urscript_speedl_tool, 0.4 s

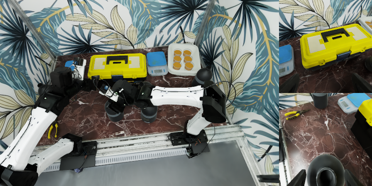R -159 667 347, -71 66 24, 32 -1 95, 62. L -260 574 445, 25 47 85, 96 0 -28, 86. Camera 852, -2 86 51, 100 2 0

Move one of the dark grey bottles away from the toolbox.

speedl(in_tool([0.002, -0.001, -0.001, 0.01, 0.01, -0.01]), a=5) # right
rq_move(93) # right
speedl(in_tool([0.000, 0.000, 0.000, 0.00, 0.00, 0.00]), a=5) # left
rq_move(11) # left
